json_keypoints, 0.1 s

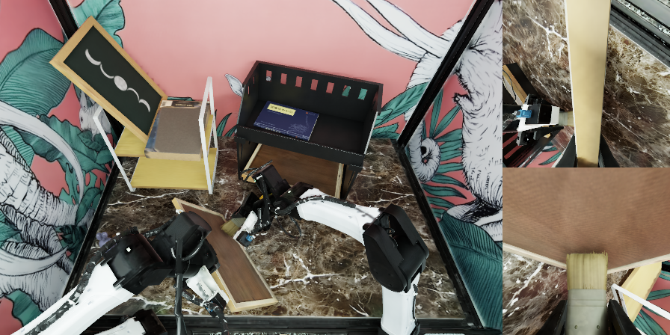R 315 85 100, 10 64 -76, 37 69 63, 37. L 134 141 198, 26 -42 -87, -47 73 -49, 14. Camera -120 52 880, 63 0 -77, 1 -100 0
{"right": {"points": [302.6, 7.4, 191.3, 304.0, 65.0, 82.2, 325.1, 104.1, 118.1]}, "left": {"points": [102.9, 191.0, 302.9, 126.1, 153.4, 190.0, 142.3, 128.1, 207.0]}}

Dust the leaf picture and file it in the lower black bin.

{"right": {"points": [260.1, -15.1, 194.6, 267.3, 57.0, 98.5, 274.5, 70.6, 111.3]}, "left": {"points": [106.6, 187.6, 303.2, 134.4, 144.2, 194.4, 143.6, 129.5, 204.4]}}
